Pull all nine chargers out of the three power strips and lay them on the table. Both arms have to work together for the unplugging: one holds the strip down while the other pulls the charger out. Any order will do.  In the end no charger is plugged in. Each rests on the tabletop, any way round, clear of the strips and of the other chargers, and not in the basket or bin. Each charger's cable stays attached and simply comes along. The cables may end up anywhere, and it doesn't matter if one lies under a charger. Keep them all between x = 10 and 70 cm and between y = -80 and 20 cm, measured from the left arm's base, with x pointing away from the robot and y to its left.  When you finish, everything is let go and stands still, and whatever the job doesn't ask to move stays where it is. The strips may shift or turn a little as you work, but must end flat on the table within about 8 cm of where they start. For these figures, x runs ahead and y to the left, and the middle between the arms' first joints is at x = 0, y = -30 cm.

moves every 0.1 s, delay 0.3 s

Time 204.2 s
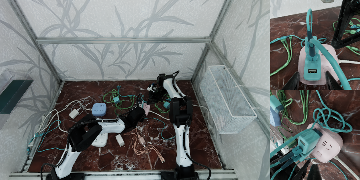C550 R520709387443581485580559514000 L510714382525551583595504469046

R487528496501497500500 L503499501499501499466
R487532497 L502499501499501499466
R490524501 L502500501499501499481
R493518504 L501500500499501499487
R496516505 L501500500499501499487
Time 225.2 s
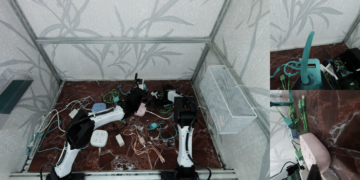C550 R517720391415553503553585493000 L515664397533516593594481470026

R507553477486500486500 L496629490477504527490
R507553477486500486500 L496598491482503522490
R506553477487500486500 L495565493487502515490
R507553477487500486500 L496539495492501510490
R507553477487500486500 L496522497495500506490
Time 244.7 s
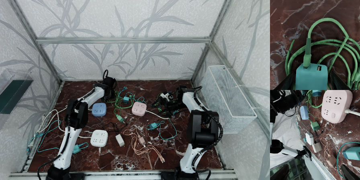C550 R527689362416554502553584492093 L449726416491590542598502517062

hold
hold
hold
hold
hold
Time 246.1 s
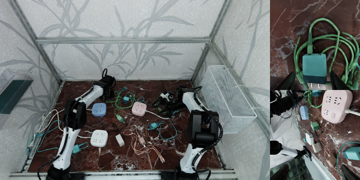C550 R527689362416554502553584492093 L447716410490591540598503517062

L498469466502499500532
L498480476502498500517
L497486480
L498486482
L499483485503498500500
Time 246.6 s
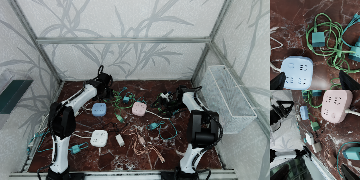C550 R527689362416554502553584492093 L447700396491591541599502516093

L501482489504499500500
L501483490504499500500
L500484489504499500500
L500485488504499500500
L500484488504498499500
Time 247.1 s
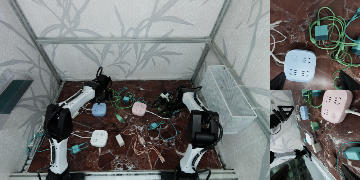C550 R527689362416554502553584492093 L446699392491591540599503516093

L501484492504498499500
L502485496505499499500
L502487497504499499500
L502488497504499499500
L502487497504499499500
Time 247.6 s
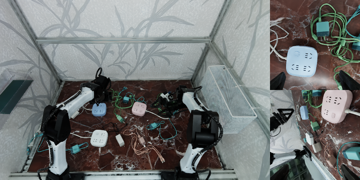C550 R527689362416554502553584492093 L445699389490591540599503517093

L502487497504499499500
L502487499504499499500
L501491500503499500500
L500497501
L500502501
L500503501
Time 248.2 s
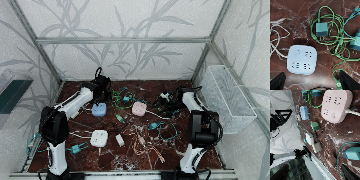C550 R527689362416554502553584492093 L446695388491590542598502517093

L500503501
L500503500
L500503500
L500503500
L500503500
L500503500
L500502500
L500503500
L500502500
L500502500
L500502500
L500502500
L500502500
L500502500
L500502500
L500502500
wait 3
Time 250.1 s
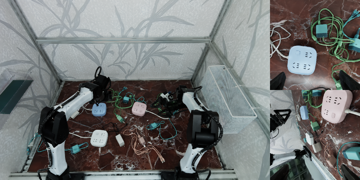C550 R527689362416554502553584492093 L445695388490590543598502518093

hold
hold
hold
hold
hold
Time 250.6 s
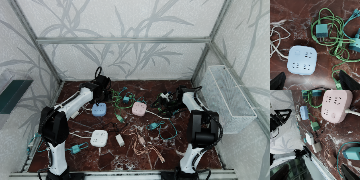C550 R527689362416554502553584492093 L445695388490590543598502518093

done
